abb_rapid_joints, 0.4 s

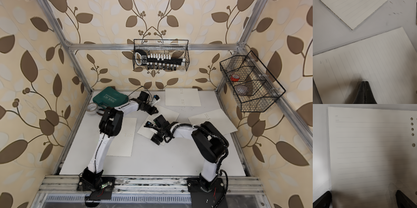R joints 41 103 56 -14 -1 -21, 299 -34 22, 33 33 -88, 86 -49 14, 94. L joints -26 144 113 -27 33 10, 495 -32 18, 18 -68 -71, -76 -55 34, 0. Camera -142 -38 884, 64 1 -77, 1 -100 -1
T_ROB_R: MoveAbsJ [41.3,102.9,55.7,-14.4,-0.9,-20.8], vmax, fine, tool0;
T_ROB_R: g_MoveTo 93.8;
T_ROB_L: MoveAbsJ [-26.0,143.7,113.1,-26.9,32.7,10.2], vmax, fine, tool0;
T_ROB_L: g_MoveTo 0.0;

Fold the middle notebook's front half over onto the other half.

T_ROB_R: MoveAbsJ [45.1,96.2,58.3,-16.3,9.1,-23.6], vmax, fine, tool0;
T_ROB_L: MoveAbsJ [-25.9,143.8,111.7,-26.2,32.3,10.3], vmax, fine, tool0;
